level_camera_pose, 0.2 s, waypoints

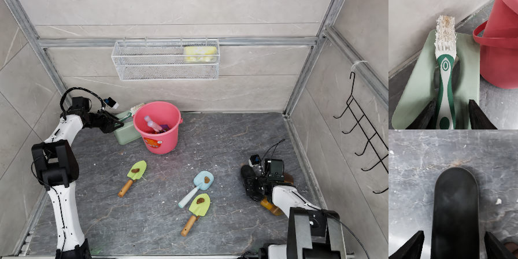R 241 849 434, -13 83 54, 97 1 23, 70. L -362 773 711, 61 61 50, 67 -5 -74, 40. Camera 888, 0 76 65, 100 1 0
R560712359487583554597501523070 L409693428561561550567495426040

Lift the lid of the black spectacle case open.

R560713359487583554597500523051 L408685419558566547568493427040
